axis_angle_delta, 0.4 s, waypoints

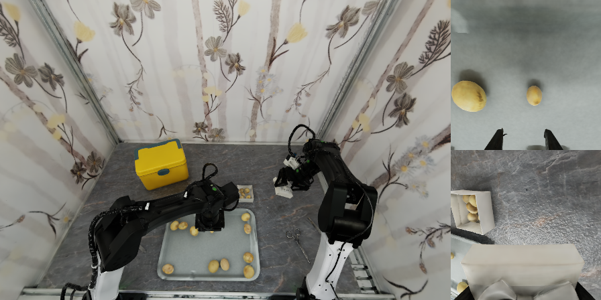R 391 -296 116, 2 43 -90, 0 -90 -43, 72. L 232 7 61, -5 6 -100, 6 -100 -6, 35. Camera -44 -50 803, 68 0 -73, 1 -100 1

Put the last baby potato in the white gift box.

right position: 0.0 0.0 0.0; rotation: 0.91 -0.42 0.00 0.1; gripper: 6.9
left position: 1.1 -0.7 -4.4; rotation: -0.77 -0.64 0.00 3.5; gripper: 3.6
